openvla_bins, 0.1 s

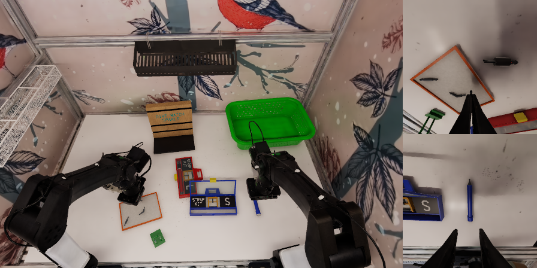R 206 225 827, 2 60 80, 100 -7 2, 34. L -243 247 878, 2 63 78, 25 -76 61, 4. Camera 876, -1 -63 -77

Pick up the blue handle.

128 130 130 129 128 127 93 128 128 128 128 128 128 0
